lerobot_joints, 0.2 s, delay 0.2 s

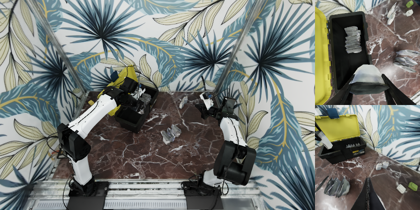R joints -20 85 61 -16 -54 -35, 401 -301 235, 69 62 -38, 67 -74 0, 0. L joints -33 109 111 -61 0 -1, 400 51 239, 42 -28 -86, -54 -84 0, 56. Camera -118 -58 894, 62 -1 -78, -1 -100 0
{"right_j1.pos": -20.1, "right_j2.pos": 84.9, "right_j3.pos": 60.8, "right_j4.pos": -16.3, "right_j5.pos": -54.2, "right_j6.pos": -35.2, "right_grip.pos": 0, "left_j1.pos": -32.6, "left_j2.pos": 108.6, "left_j3.pos": 110.5, "left_j4.pos": -60.8, "left_j5.pos": -0.1, "left_j6.pos": -0.6, "left_grip.pos": 61}

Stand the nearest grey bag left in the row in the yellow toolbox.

{"right_j1.pos": -20.1, "right_j2.pos": 84.9, "right_j3.pos": 60.8, "right_j4.pos": -16.3, "right_j5.pos": -54.2, "right_j6.pos": -35.2, "right_grip.pos": 0, "left_j1.pos": -26.4, "left_j2.pos": 115.0, "left_j3.pos": 117.2, "left_j4.pos": -62.7, "left_j5.pos": 0.0, "left_j6.pos": -0.4, "left_grip.pos": 43}
